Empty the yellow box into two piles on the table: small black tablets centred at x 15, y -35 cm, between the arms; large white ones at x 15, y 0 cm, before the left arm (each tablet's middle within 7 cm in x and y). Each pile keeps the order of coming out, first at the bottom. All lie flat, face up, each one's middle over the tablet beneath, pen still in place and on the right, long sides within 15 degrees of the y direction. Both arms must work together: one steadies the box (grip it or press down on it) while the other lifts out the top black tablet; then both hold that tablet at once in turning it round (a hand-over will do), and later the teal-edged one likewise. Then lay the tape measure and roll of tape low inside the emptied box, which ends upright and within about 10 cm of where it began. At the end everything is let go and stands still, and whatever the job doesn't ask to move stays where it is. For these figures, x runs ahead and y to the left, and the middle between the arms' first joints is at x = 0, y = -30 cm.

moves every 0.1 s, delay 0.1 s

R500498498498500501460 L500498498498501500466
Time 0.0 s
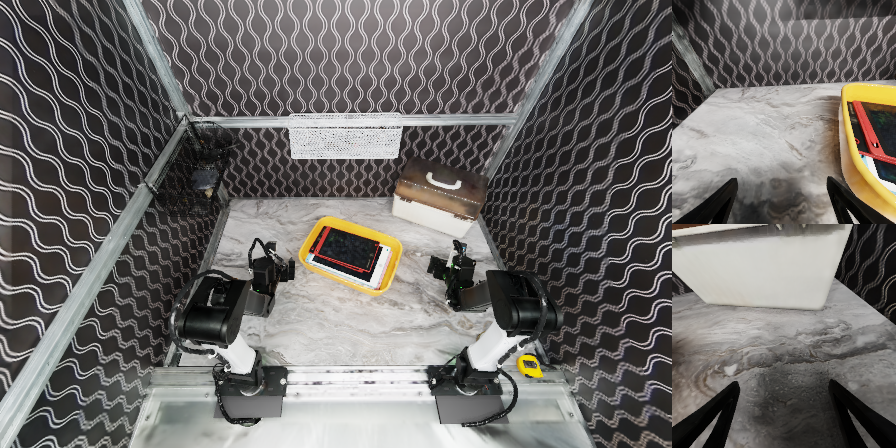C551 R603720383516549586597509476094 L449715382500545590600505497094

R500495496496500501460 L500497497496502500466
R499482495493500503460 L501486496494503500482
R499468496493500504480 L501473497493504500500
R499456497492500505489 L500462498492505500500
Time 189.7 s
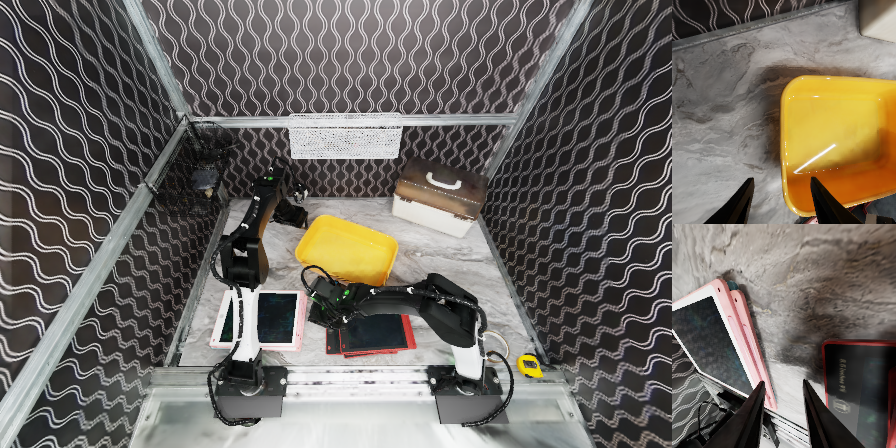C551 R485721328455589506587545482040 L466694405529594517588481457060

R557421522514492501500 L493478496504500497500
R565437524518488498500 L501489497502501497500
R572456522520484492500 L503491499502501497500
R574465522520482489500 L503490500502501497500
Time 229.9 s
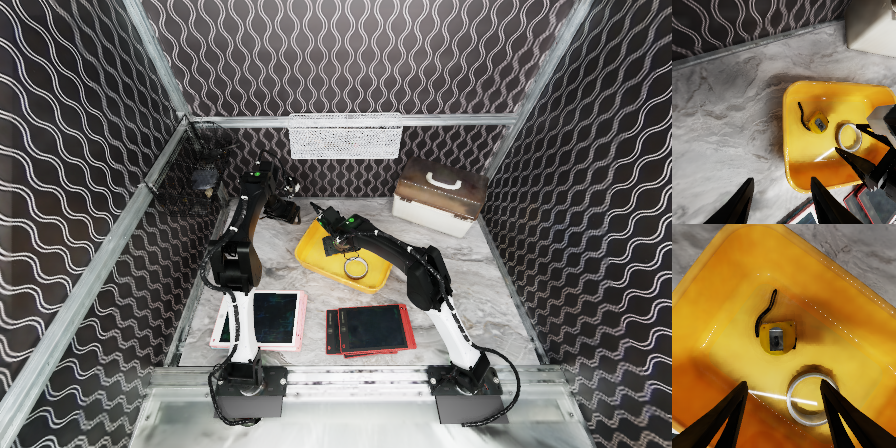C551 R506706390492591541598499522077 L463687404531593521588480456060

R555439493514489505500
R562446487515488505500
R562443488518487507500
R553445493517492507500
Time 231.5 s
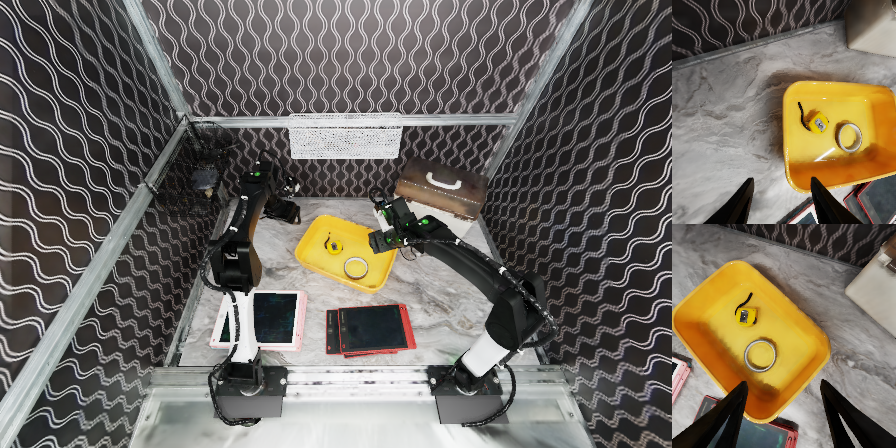C551 R538683380479583552593502536077 L463687404531593521588480456060

R501504500
R500504500
R500503500
R500503500
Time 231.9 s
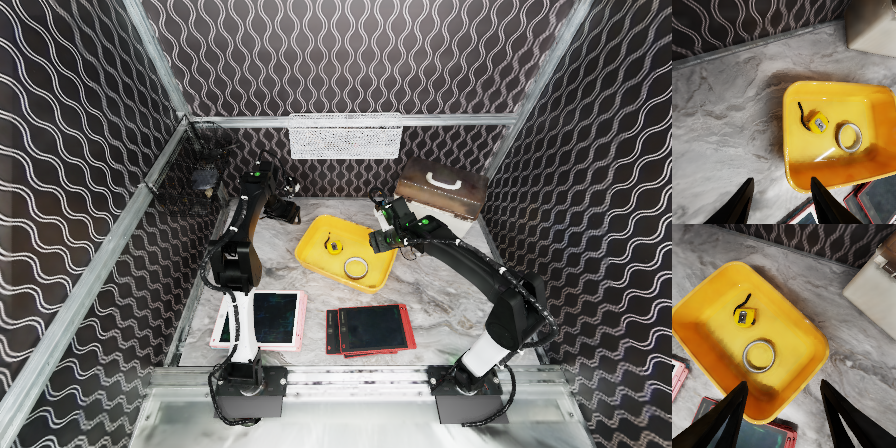C551 R539683380480583552594501535077 L463687404531593521588480456060

R499503499
R499503499
R500503500
R500503500
R500503500
R499502499
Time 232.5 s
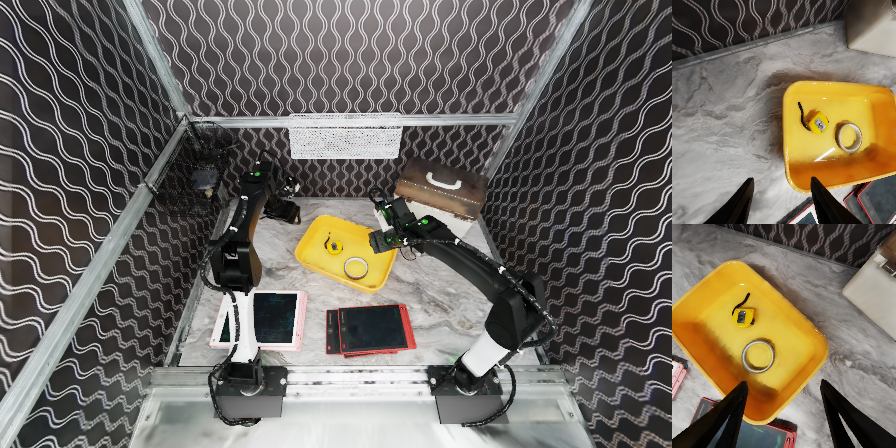C551 R539683380480583552594500535077 L463687404531593521588480456060

hold
hold
hold
hold
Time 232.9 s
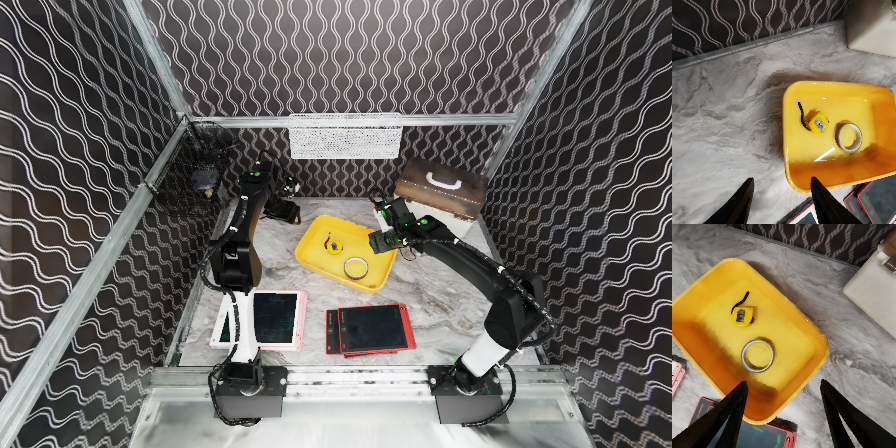C551 R539684380481584552594500535077 L463687404531593521588480456060

hold
hold
hold
hold
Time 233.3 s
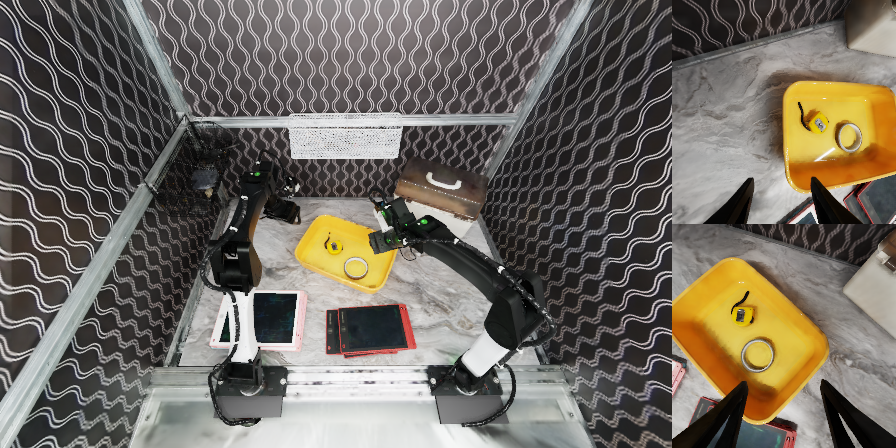C551 R539684380481584551594500535077 L463687404531593521588480456060

hold
hold
hold
hold
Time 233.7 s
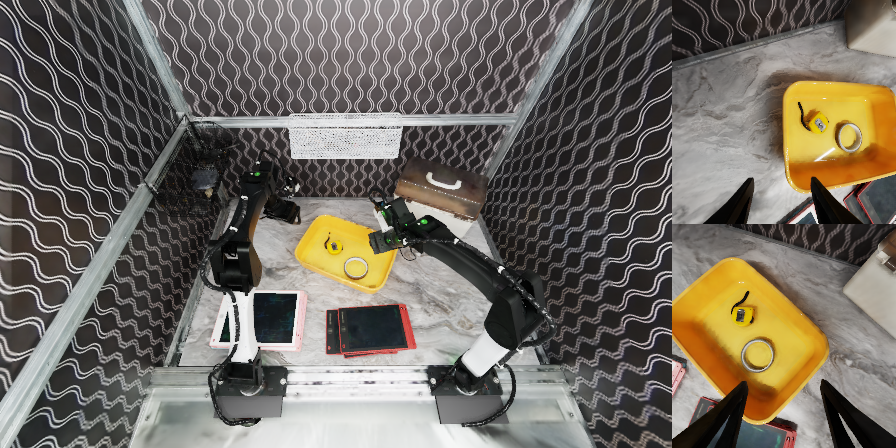C551 R539684380481584551594500535077 L463687404531593521588480456060

done
